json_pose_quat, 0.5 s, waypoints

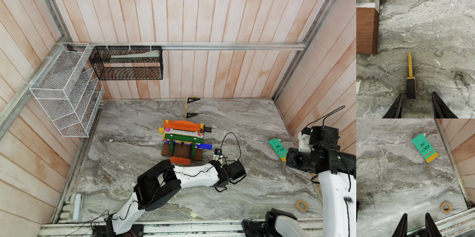R 197 -374 231, 44 -16 -88, -34 -94 0, 24. L 241 -112 22, 50 -8 -86, -14 -99 1, 39. Camera -123 71 887, 63 -2 -78, -2 -100 0
{"right": {"position": [0.197, -0.374, 0.231], "rotation": [0.041, 0.956, -0.166, 0.239], "gripper": 0.024}, "left": {"position": [0.241, -0.112, 0.022], "rotation": [0.022, 0.963, -0.069, 0.260], "gripper": 0.039}}

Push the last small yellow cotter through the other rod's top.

{"left": {"position": [0.249, -0.105, 0.013], "rotation": [0.013, 0.964, -0.055, 0.259], "gripper": 0.038}}
